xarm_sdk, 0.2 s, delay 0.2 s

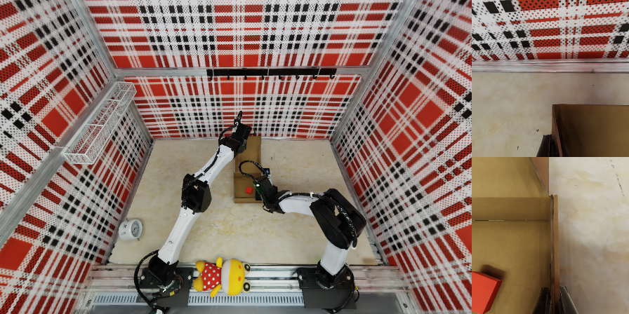R 378 -104 38, 71 1 -71, 1 -100 0, 5. L 602 43 150, 78 11 -61, 5 -99 -11, 0. Camera -108 27 882, 63 1 -77, 0 -100 -1
right.set_servo_cartesian([377.7, -103.8, 38.2, 179.9, -45.0, 0.8])
right.set_gripper_position(50)
left.set_servo_cartesian([602.4, 43.2, 150.4, -169.9, -51.7, -4.9])
left.set_gripper_position(0)

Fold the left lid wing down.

right.set_servo_cartesian([377.7, -104.0, 38.2, 180.0, -45.0, 0.4])
right.set_gripper_position(13)
left.set_servo_cartesian([603.9, 45.7, 151.7, -169.9, -51.9, -5.1])
left.set_gripper_position(94)
